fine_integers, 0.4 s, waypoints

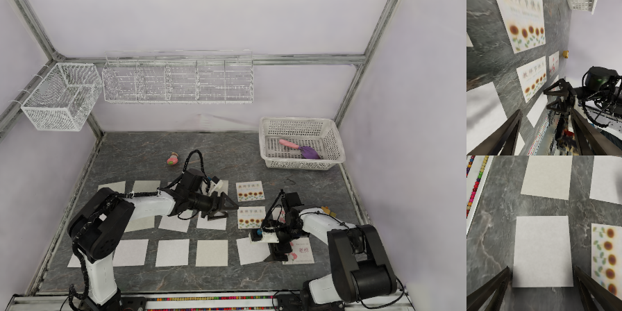R 183 -177 18, -9 56 -82, 99 14 -1, 91. L 291 -57 74, -5 -88 -48, -5 -47 88, 71. Camera -109 -56 883, 63 -2 -78, -2 -100 1
18253,-17747,1813,-17217,-19872,-5327,9099,29113,-5739,7438,20660,-853,-231,7119

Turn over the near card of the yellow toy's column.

18286,-17742,1676,-17261,-19853,-5346,9180,27123,-5202,8938,19508,-6438,3910,7174
